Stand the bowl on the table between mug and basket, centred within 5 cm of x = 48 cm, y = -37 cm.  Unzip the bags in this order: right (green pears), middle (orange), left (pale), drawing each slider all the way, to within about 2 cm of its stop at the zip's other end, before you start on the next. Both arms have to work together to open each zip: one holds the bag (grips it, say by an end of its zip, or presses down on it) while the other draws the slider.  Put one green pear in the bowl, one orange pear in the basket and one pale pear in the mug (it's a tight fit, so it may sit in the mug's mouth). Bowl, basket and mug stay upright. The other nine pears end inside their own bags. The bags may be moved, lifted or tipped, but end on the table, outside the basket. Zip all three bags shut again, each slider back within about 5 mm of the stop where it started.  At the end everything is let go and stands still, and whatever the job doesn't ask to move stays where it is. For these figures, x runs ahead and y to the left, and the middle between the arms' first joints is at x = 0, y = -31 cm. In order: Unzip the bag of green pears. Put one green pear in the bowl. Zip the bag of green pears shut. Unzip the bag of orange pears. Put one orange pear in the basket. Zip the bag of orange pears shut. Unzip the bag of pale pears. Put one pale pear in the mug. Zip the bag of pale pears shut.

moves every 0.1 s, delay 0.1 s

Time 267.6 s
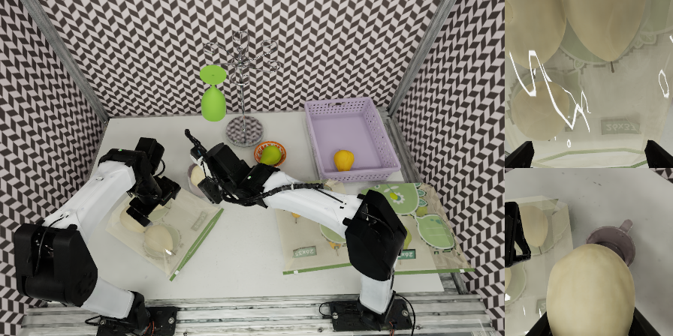C557 R466674360449572547566498575056 L431691341501600502556498583092

R520514498486499487490 L501502490498497501500
R511514488490497490490 L500501491
R506511486493497493490 L500501492
R503507490495498496490 L500501492
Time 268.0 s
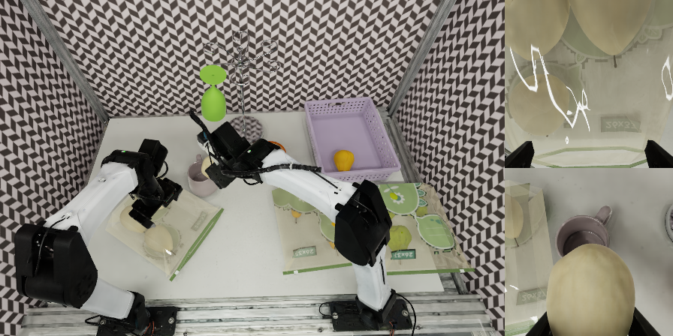C557 R472676365457581540567499574055 L432691340501600502554498584092

R501504493497498497490 L500501493
R499502494498499498490 L500500495
R499502496 L500500497
R498501497
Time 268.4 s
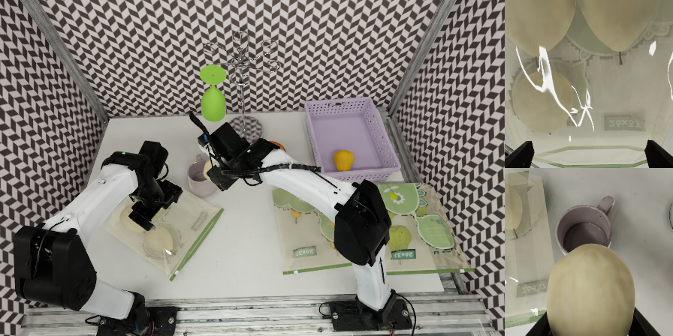C557 R473677363459583538567499575055 L432691338500600501554499584092

R498500497
R498500498
hold
hold
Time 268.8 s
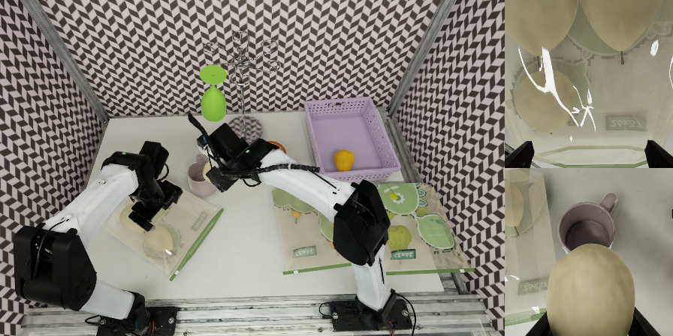C557 R473677363459584537566499575055 L432691338500600500554500584092

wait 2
R491499508
R483499515
R469500525500499500490
R463504530
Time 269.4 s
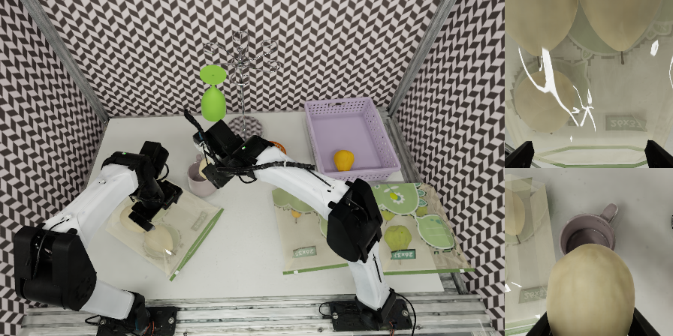C557 R468676366458583538566499575055 L432691338500600500554500584092

R471516523
R483529512497499497490
R499537499496499495490
R501533498497500497490
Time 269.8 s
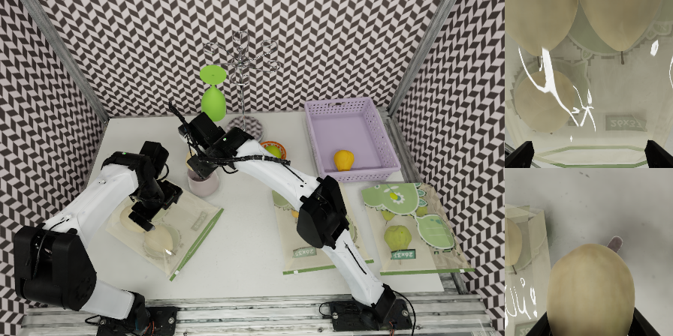C557 R458680374458583538566499575055 L432691338500600500554500584092

R500527498
R498521500
R497514502
R497513502
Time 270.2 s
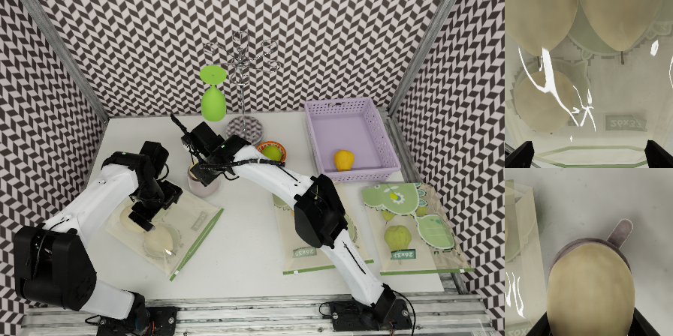C557 R459689373461585535566499576055 L432691338500600500554500584092

R498508502
R499504501
R501502499
R501502499
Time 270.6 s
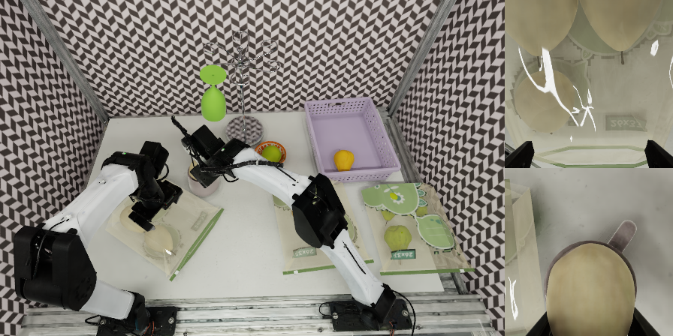C557 R458691374460584536566499576055 L432691338500600500554500584092

R501502499
hold
hold
R502499498
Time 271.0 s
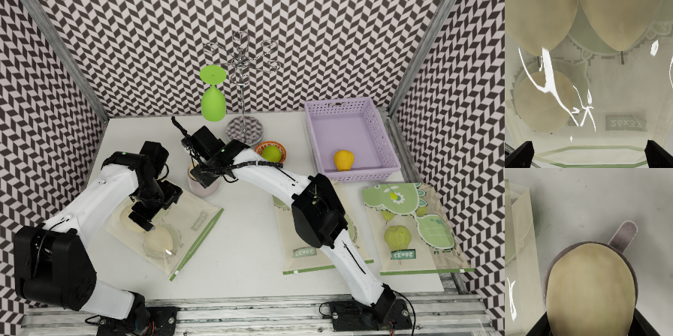C557 R458692374459584536566499576055 L432691338500600500554500584092

R502498498
R502498498
R502497498
R502497498
R502497498
R502497498
R502498498
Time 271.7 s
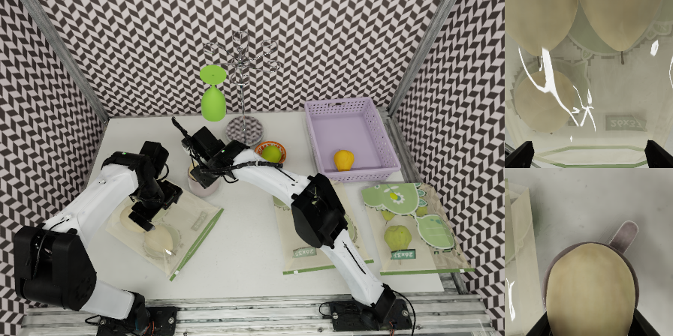C557 R458692374459584536566499576055 L432691338500600500554500584092

R501498499
R501498499
R500498500
R500498500
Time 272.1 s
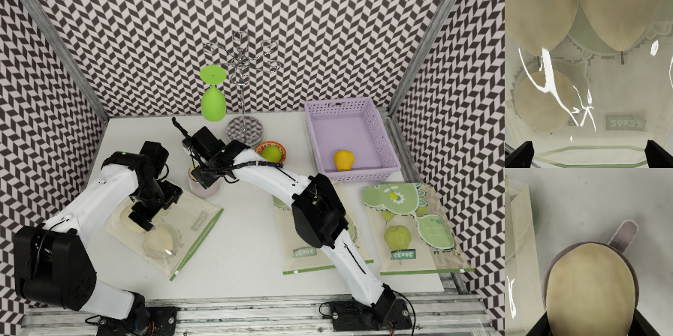C557 R459692374460584536565499576055 L432691338500600500554500584092

R499498501
R499498501
R499498501
R499498501
R499498501
R499498501
R499498501
R499498501
R499498501501500501518
R499498501501500501518
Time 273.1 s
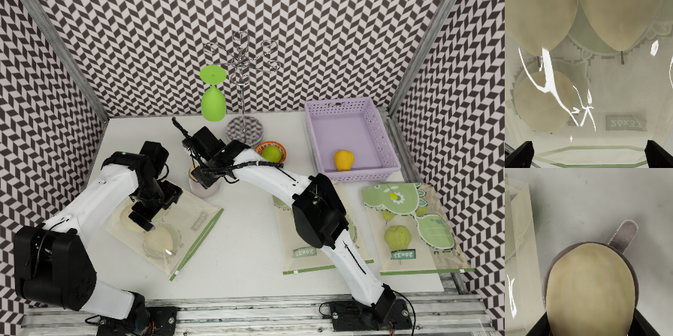C557 R459692373460585536565499576055 L432691338500600500554500584092

R499499501501500501516
R498499502
R498499502
R498500502
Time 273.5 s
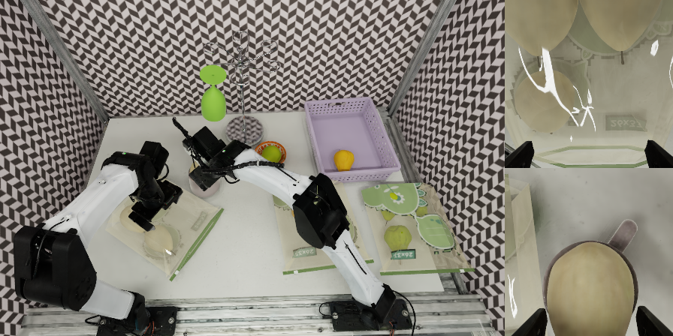C557 R459692373460584536565499576071 L432691338500600500554500584092

hold
hold
hold
hold
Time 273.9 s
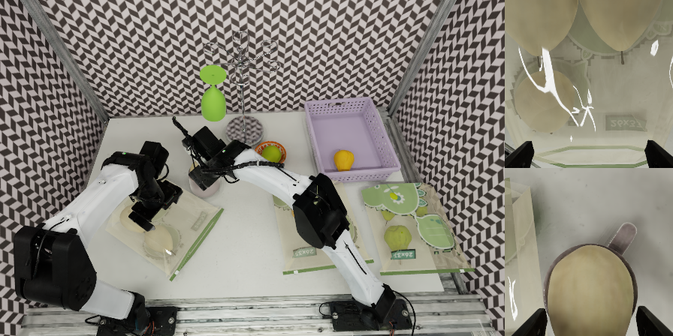C557 R459692374459584536565499576071 L432691338500600500554500584092

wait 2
R502491498 L500507501
R505482496 L500514501
R508467493 L500522501
R511453490 L500526502
R520453485 L499530498497500501500
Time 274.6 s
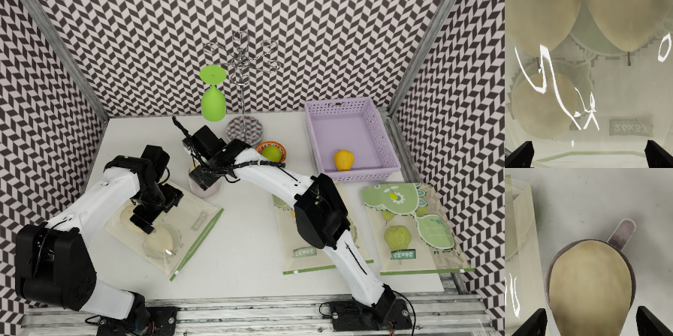C557 R460689373460584536565499576071 L432695337500600499554501584092

R529463479 L498532492494500502500
R521485461498507507500 L496532486490500503500
R506503450497513513500 L494538477485500504500
R491515435494521524493 L494538477485500504500
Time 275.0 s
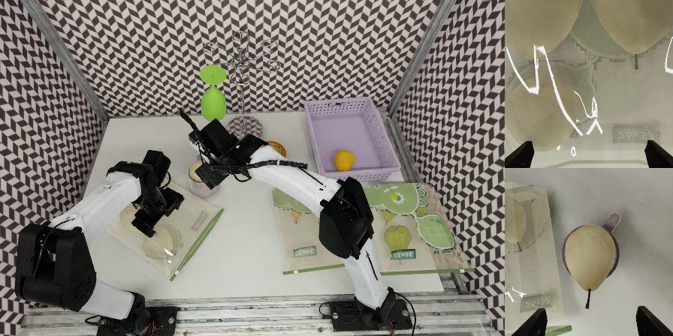C557 R467678364458583537567501574071 L432698336500600500554500584092

R480515429493526533493 L495536479485500504500
R480510432490530540492 L495533480486500503500
R480502440488533546500 L495533480486500503500
R474497450485534549494 L495533480486500503500
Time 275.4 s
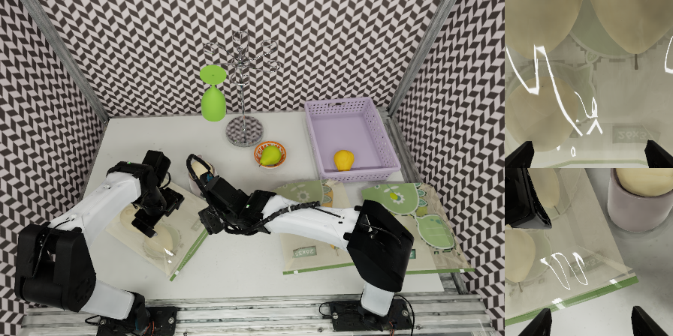C557 R467689334447577535576525560063 L432698336500600500554500584092

R468497453481533550500 L495534480486500503500
R458496457477530550494 L495534479486500503500
R454497459474528550500 L495533480486500503500
R455500459470526548495 L495534479486500503500
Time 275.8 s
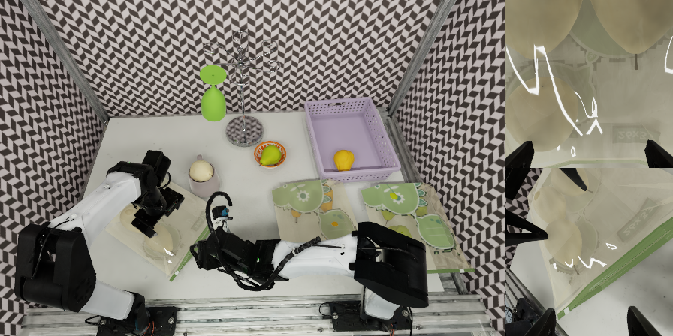C557 R459692313428559537569565532056 L432698336500600500554500584092

R461508456467523545500 L495533480486500503500
R474506464469519537500 L495533480486500503500
R482502473473516532500 L495533480486500503500
R491497492482513522500 L495533480486500503500
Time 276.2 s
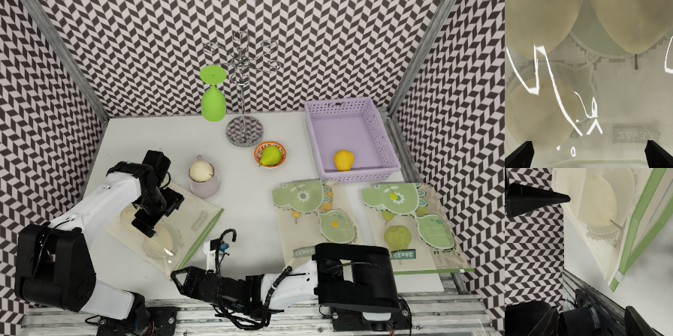C557 R447695295415540534543590499052 L432698336500600500554500584092

R496499502490510513500 L495534480486500503500
R501505508495507506500 L495534479486500503500
R503510508498505502500 L495533480486500503500
R503514507499504499500 L495533480486500503500
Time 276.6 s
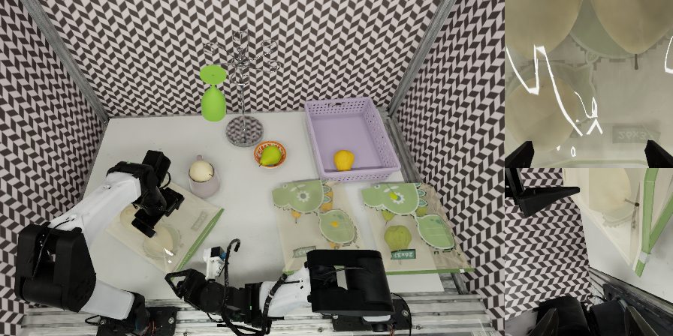C557 R445691292412530536527595485052 L432698336500600500554500584092

R504515507500504498500 L495533480486500503500
R504515506500503497500 L495534479486500503500
R503509504500502498500 L495534480486500503500
R501503503 L495533480486500503500
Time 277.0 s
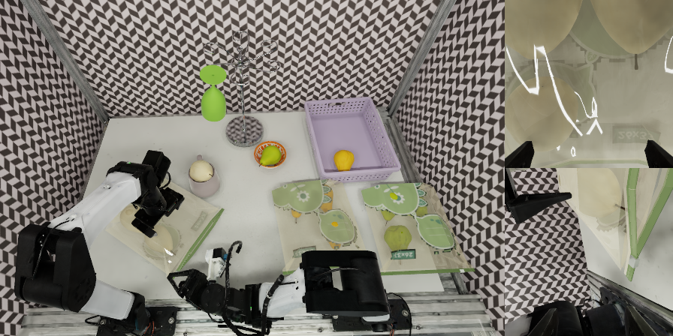C557 R446694293413531538527595484052 L432698336500600500554500584092

L495534480486500503500
L495534480486500503500
L495533480486500503500
R500507501500500499495 L495533480486500503500
R501513504500500499495 L495533480486500503500
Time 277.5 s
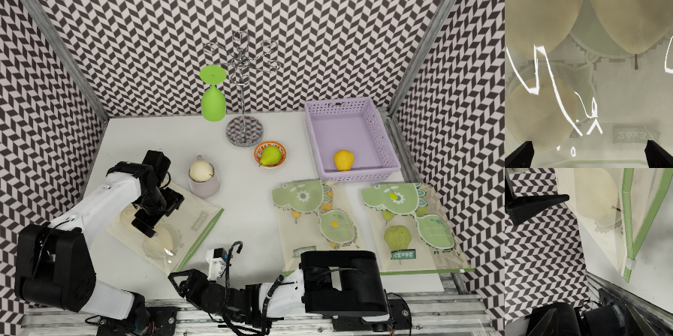C557 R446695294413532538527595484051 L432698336500600500554500584092

R503526509500500499493 L495534479486500503500
R505535514500500500493 L495533480486500503500
R505532513500499500493 L495533480486500503500
R502522509501498502493 L495533480486500503500
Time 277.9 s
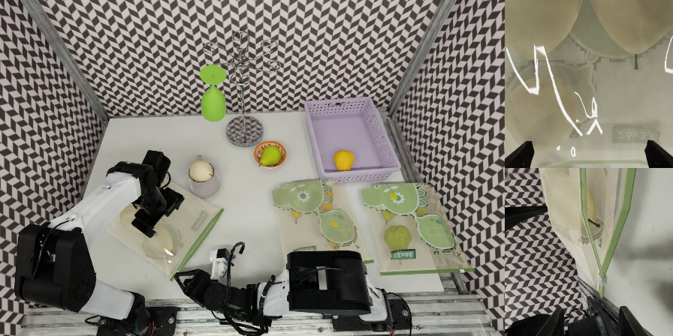C557 R447704297415534540530594483042 L432698336500600500554500584092

R491504505501497504493 L495533480486500503500
R483495504501497504500 L495533480486500503500
R478493506501497503500 L495534480486500503500
R475492507501497503500 L495533480486500503500
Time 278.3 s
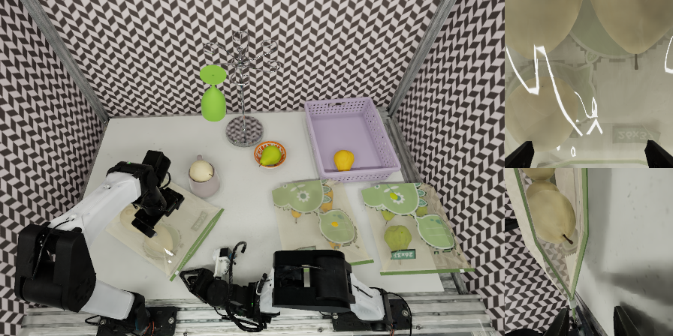C557 R446709299415534540529594482035 L432698336500600500554500584092

R483497504501497501500 L495533480486500503500
R491501501501497498500 L495533480486500503500
R496503499501497497495 L495533480486500503500
R496502499501497498495 L495533480486500503500
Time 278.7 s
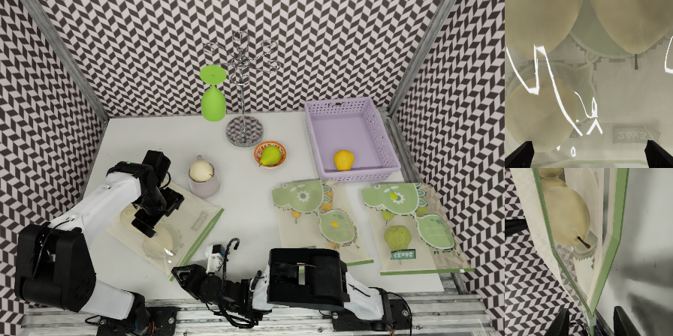C557 R442708301414531540526595482034 L432698336500600500554500584092

R496501499501497498493 L495534480486500503500
R496500499501497499493 L495533480486500503500
R497501499500498499493 L495533480486500503500
R498501499500499499493 L495533480486500503500
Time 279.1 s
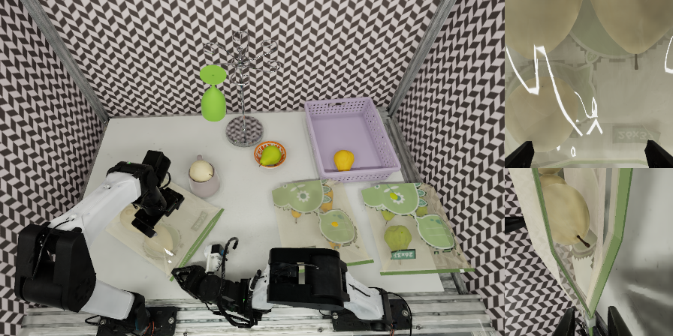C557 R441708301413531539527595483024 L432698336500600500554500584092

R499501499500499499493 L495534479486500503500
R500501500500500499493 L495534479486500503500
R500501500500500500493 L495533480486500503500
R500500500500500500494 L495533480486500503500
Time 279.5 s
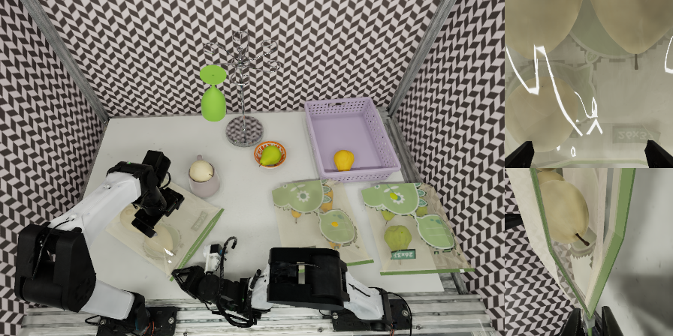C557 R441708301413532538528595484014 L432698336500600500554500584092

R500499500500500500495 L495533480486500503500
R500500500500500500495 L495533480486500503500
R501500500500500500495 L495533480486500503500
R501500500500500500495 L495533480486500503500
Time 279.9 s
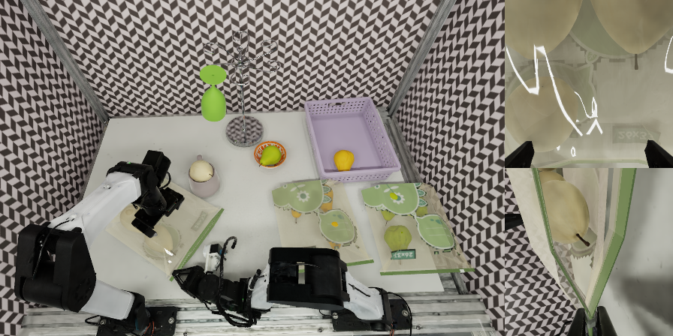C557 R441708301413532538528595484009 L432698336500600500554500584092

R501500500500500500495 L495533479486500503500
R501500500500500500506 L495533480486500503500
R503500507 L495534480486500503500
R505500514 L495533480486500503500
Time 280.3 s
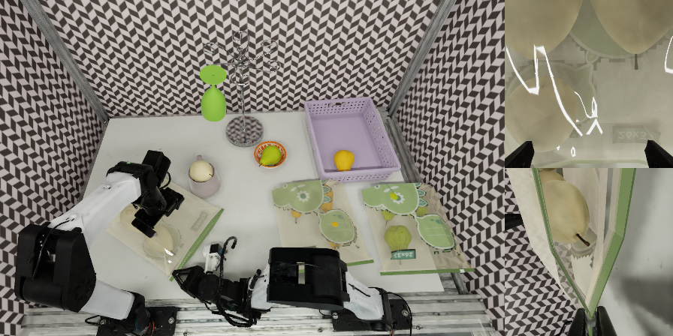C557 R441708301413532538528595484009 L432698336500600500554500584092

R505500514 L495533480486500503500
R505501511 L495533480486500503500
R505501505 L495534480486500503500
R504502502 L495534480486500503500
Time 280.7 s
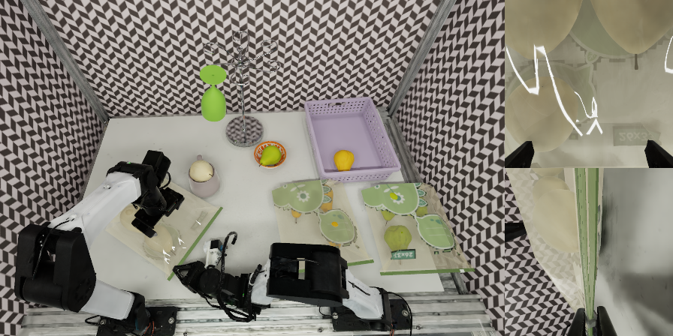C557 R441708304413531537527595483009 L432698336500600500554500584092

R504502502 L495533480486500503500
R504502502 L495533480486500503500
R504501502 L495533480486500503500
R503501502 L495534479486500503500
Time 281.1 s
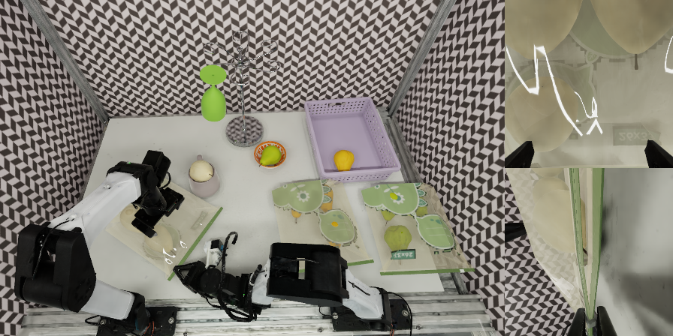C557 R441708304413531537527595484009 L432698336500600500554500584092

R502501502 L495533480486500503500
R502501502 L495533480486500503500
R502501502 L495533480486500503500
R502501502 L495533480486500503500
R501501502 L495533480486500503500
R501501502 L495534479486500503500
R501501501 L495534480486500503500
L495533480486500503500
R501501501 L495533480486500503500
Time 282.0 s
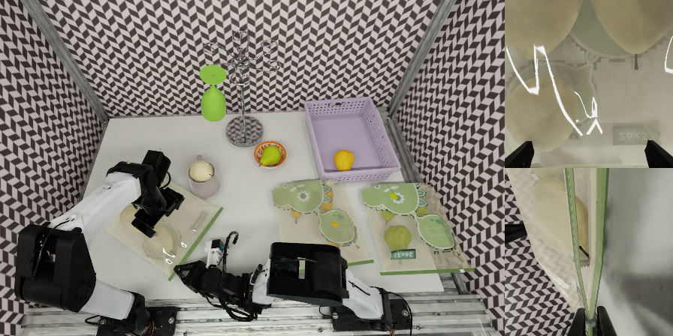C557 R442708304413531537527595484009 L432698336500600500554500584092

L495533480486500503500
L495533480486500503500
L495533480486500503500
R505501509 L495534480486500503500
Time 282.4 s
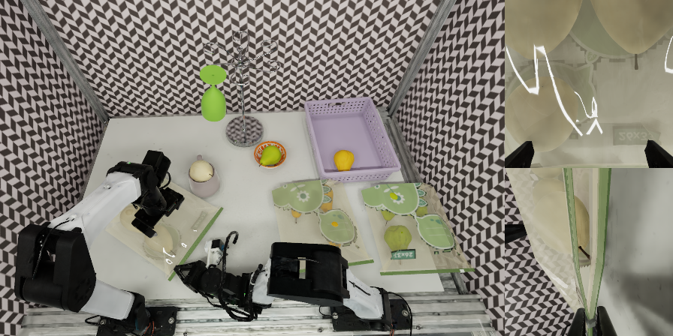C557 R442708304413532537527595484009 L432698336500600500554500584092

R509501516 L495534480486500503500
R517501529 L495533480486500503500
R524501542 L495533479486500503500
R532501555501504500500 L495533479486501503500
R538502564501507500500 L494534478485501503500
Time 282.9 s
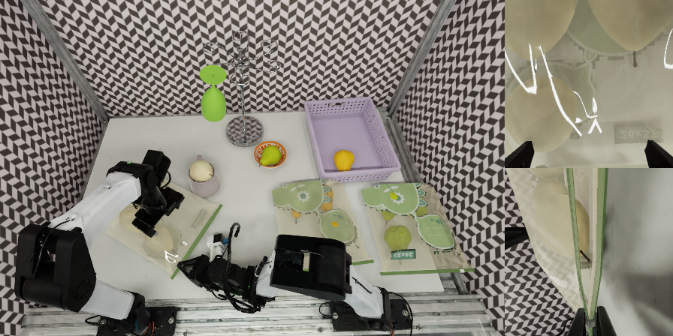C557 R445707308411532532528595485008 L432698337500600501553499585092

R539503562501507500500 L494534478485501503500
R536504554501504499500 L494534478485501503500
R535504549 L494533478486501504500
R536504549 L493534478486501504500
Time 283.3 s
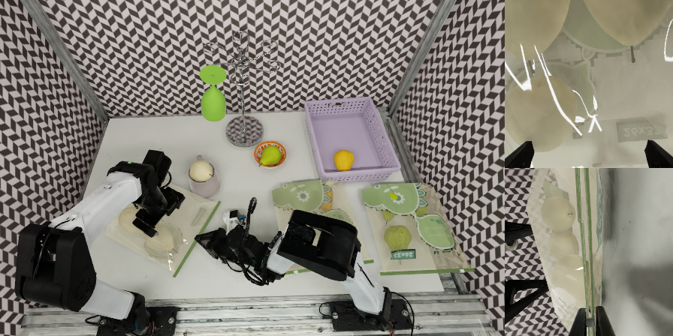C557 R455707327412531536527595485007 L433698337500600501553499585092

R534504544499503499500 L493533478486501504500
R532504541499504499500 L491534478485501504500
R528505536499505499500 L490534478485501504500
R526505532499506499506 L489534478485500505500
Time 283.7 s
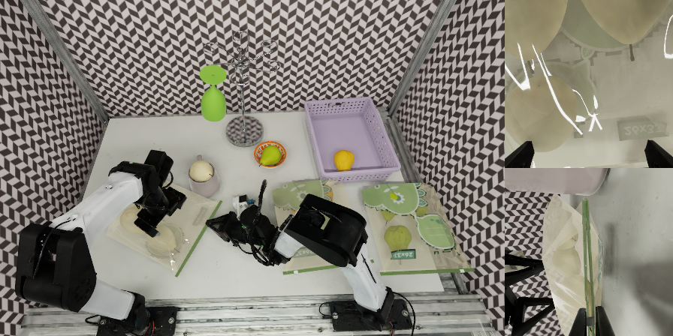C557 R462706340411530535527595486006 L434698336501600501554499584092

R515505516498503499500 L488534478486500505500
R507505505 L488534478486500505500
R503505499 L488534478486500505500
R502505498 L488534478486500505500
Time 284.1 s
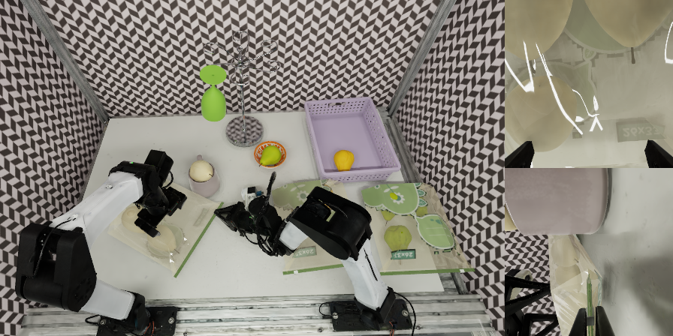C557 R467706346413530539527595485006 L434698336501600501554499584092

R502505498498500499524 L488534478486500505500
R502505498498500499524 L488534478486500505500
R500501498499500501515 L488534478485500505500
R493491498501498504500 L488534478485500505500
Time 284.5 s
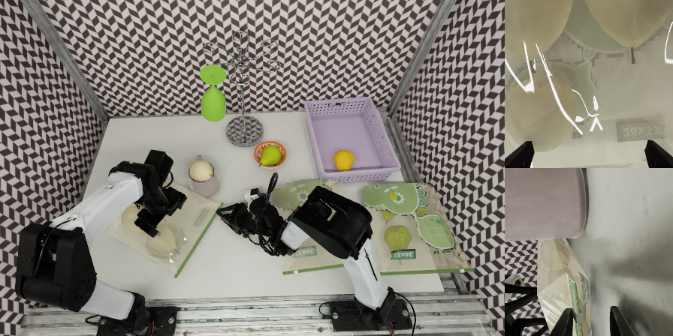C557 R469710346415535539531593482029 L434698336501600501554499584092

R492490498502498504500 L488534478486500505500
R492490498502498504500 L488534478486500505500
R493490499502499504500 L488534478486500505500
R495491501502499504500 L488534478486500505500
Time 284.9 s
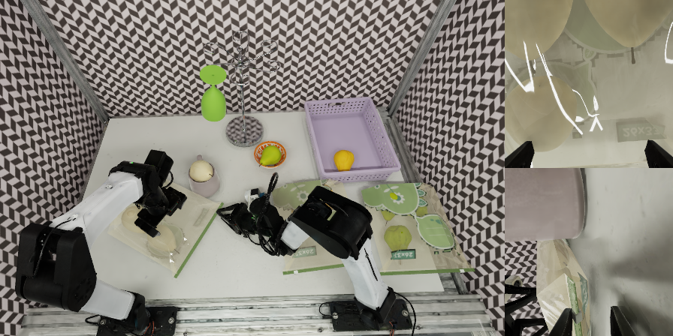C557 R469710346415535539530594482030 L434698336501600501554499584092

R504490494502499503500 L488534478486500505500
R514490487 L488534478486500505500
R515479480501499501512 L488534478485500505500
R509463477501499502512 L488534478485500505500
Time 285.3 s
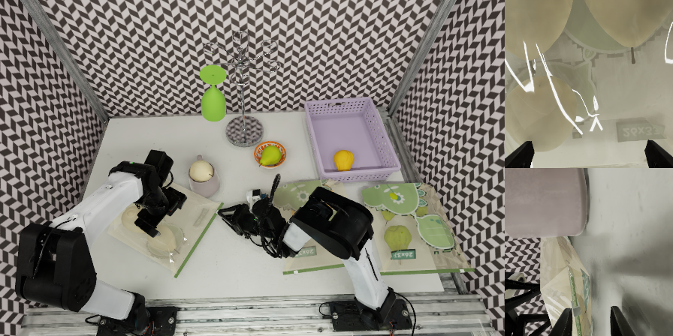C557 R472709345415534539529594482032 L434698336501600501554499584092

R498451481502500503515 L488534478486500505500
R494455481501500501509 L488534478486500505500
R498482487498501498505 L488534478486500505500
R503503494496502495500 L488534478486500505500
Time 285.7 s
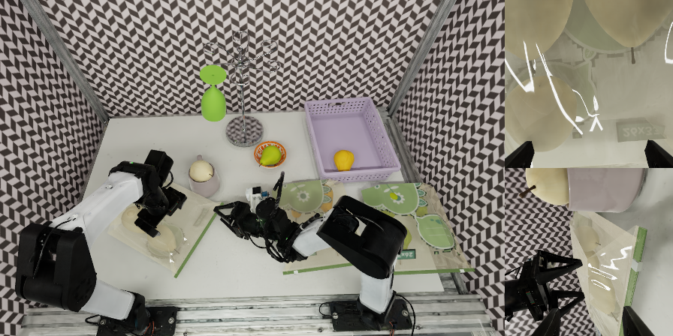C557 R470692339411526538523596487049 L434698336501600501554499584092

R505513498496502494500 L488534478486500505500
R504511499497501495500 L488534478486500505500
R503508499498501497500 L488534478485500505500
R503505499 L488534478485500505500
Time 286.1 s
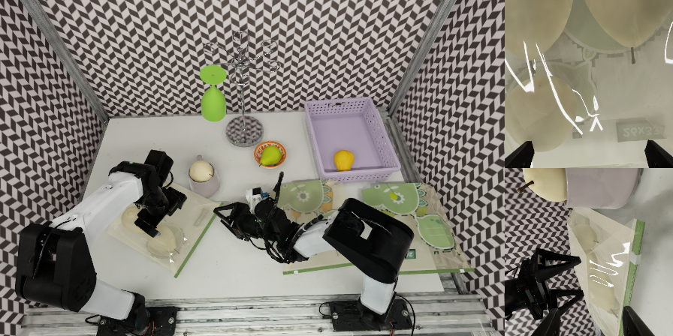C557 R471693338413530538526595484049 L434698336501600501554499584092

R502504499 L488534478486500505500
R502503499 L488534478486500505500
R501501499 L488534478486500505500
L488534478486500505500
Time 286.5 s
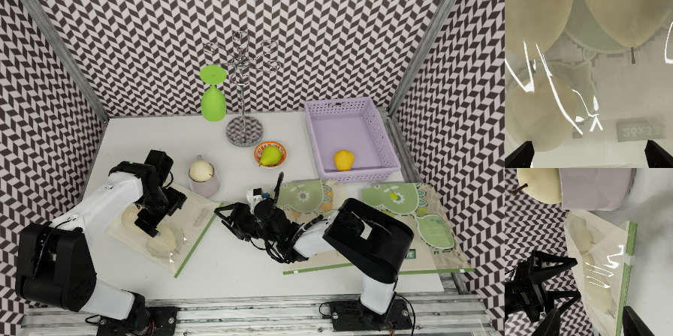C557 R471694338413531539527595483049 L434698336501600501554499584092

L488534478486500505500
L488534478486500505500
L488534478485500505500
L488534478485500505500
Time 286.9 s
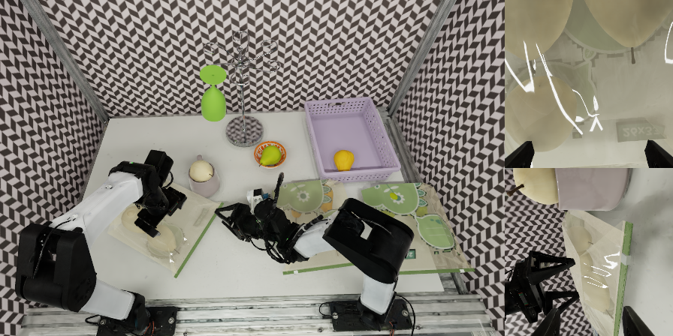C557 R472695338414532539528595483049 L434698336501600501554499584092

R500498499 L488534478486500505500
L488534478486500505500
L488534478486500505500
R499498500 L488534478486500505500
R499498501 L488534478486500505500
L488534478485500505500
L488534478485500505500
L488534478486500505500
L488534478486500505500
L488534478486500505500
L488534478486500505500
R504488496501500500513 L489527484489500504500
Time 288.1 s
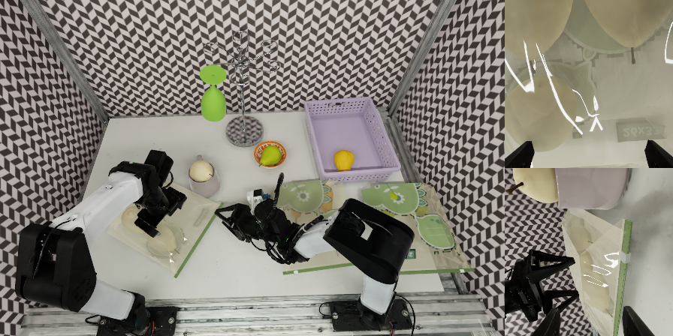C557 R472695337414532539528595483049 L434698336501600501554499584092

R509478492500500500513 L491521491492500504500
R517464486500500500527 L492511499496500503500
R523460481499500498521 L494504505500500502500
R523471480497500496523 L494489505
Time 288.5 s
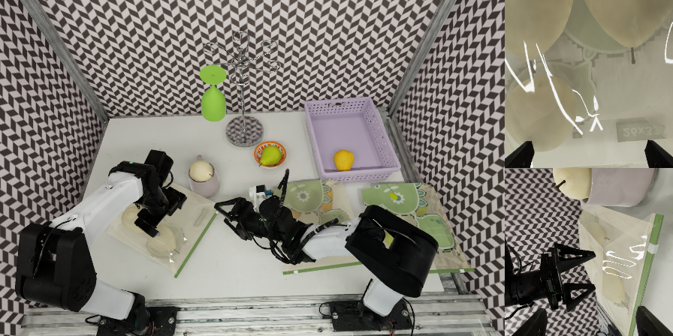C557 R474683336412527540523596486076 L434698336501600501554499584092

R521483481496500494513 L493474504
R515506487494500492507 L490454501
R509521492493500490500 L487440495
R505527495494500491500 L486446489
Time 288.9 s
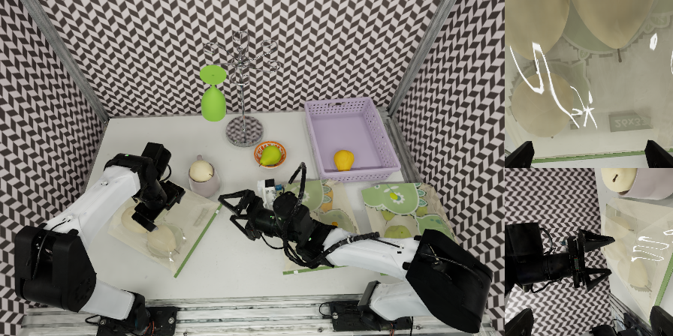C557 R479669331411523540520597488093 L434690339501600503554497584092

R504523497495500493500 L487457486497500502500
R503518498496500495500 L490478486495500502500
R502516498497500495500 L492491490495500502500
R502514498497500496500 L493497495496500502500
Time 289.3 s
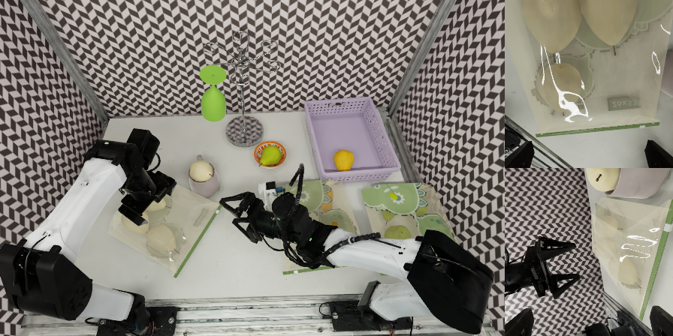C557 R480672331412528539524596485093 L432677336501600503554497584092

R501510499498500497500 L494497499
R500507500 L495497502
R499504500 L495497503
L496498503
